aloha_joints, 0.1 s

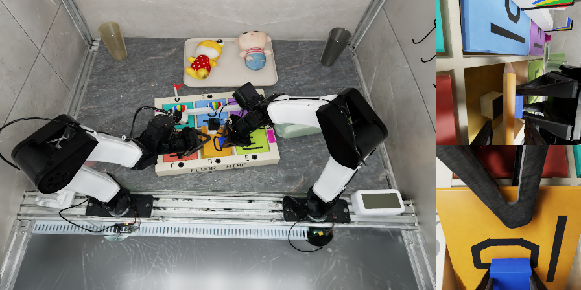R joints 39 98 52 -23 -29 -53, 220 -19 49, -7 57 -81, 99 13 0, 30. L joints -40 80 13 34 21 -68, 211 48 67, 37 -79 -50, 8 -50 86, 28. Camera -197 -1 840, 45 1 -89, 2 -100 1
[-0.700, 1.395, 0.233, 0.600, 0.365, -1.180, 0.30, 0.689, 1.704, 0.904, -0.406, -0.514, -0.929, 0.33]

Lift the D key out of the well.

[-0.701, 1.395, 0.234, 0.600, 0.365, -1.180, 0.00, 0.689, 1.704, 0.904, -0.406, -0.514, -0.929, 0.00]
